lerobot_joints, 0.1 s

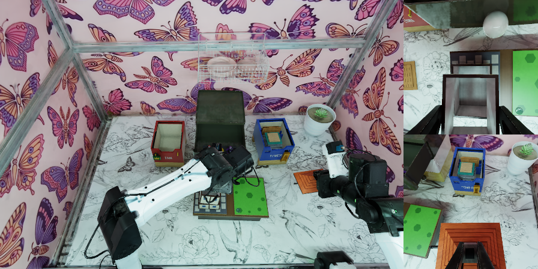R joints 3 44 58 -56 -3 -3, 234 -281 274, 74 10 -67, 14 -99 0, 16. L joints -56 100 94 -74 -22 -49, 251 43 199, 40 7 -91, -7 -99 -11, 65. Camera -123 71 906, 64 0 -77, -1 -100 -1
{"right_j1.pos": 3.2, "right_j2.pos": 43.9, "right_j3.pos": 58.5, "right_j4.pos": -56.1, "right_j5.pos": -3.4, "right_j6.pos": -3.5, "right_grip.pos": 17, "left_j1.pos": -56.1, "left_j2.pos": 99.9, "left_j3.pos": 93.8, "left_j4.pos": -74.1, "left_j5.pos": -22.2, "left_j6.pos": -48.6, "left_grip.pos": 70}

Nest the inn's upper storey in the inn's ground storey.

{"right_j1.pos": 3.2, "right_j2.pos": 43.9, "right_j3.pos": 58.5, "right_j4.pos": -56.1, "right_j5.pos": -3.4, "right_j6.pos": -3.5, "right_grip.pos": 10, "left_j1.pos": -56.0, "left_j2.pos": 100.1, "left_j3.pos": 92.8, "left_j4.pos": -74.1, "left_j5.pos": -24.2, "left_j6.pos": -50.0, "left_grip.pos": 64}
